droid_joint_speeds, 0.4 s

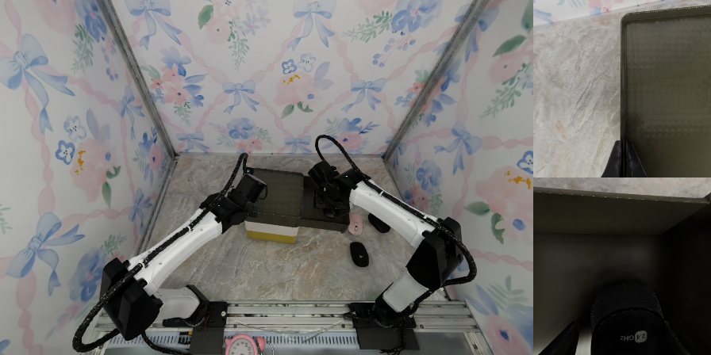R joints 34 97 86 -65 22 37, 334 -155 172, 39 -18 -91, -13 -98 13, 71. L joints -38 74 67 -45 -25 -20, 310 151 223, 69 -2 -73, -13 -99 -10, 5. Camera -112 85 859, 64 -1 -77, 0 -100 1

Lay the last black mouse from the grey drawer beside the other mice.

[0.00, -0.01, -0.02, 0.03, 0.01, 0.00, 0.39, 0.00, 0.00, 0.00, 0.00, 0.00, 0.00, 1.00]
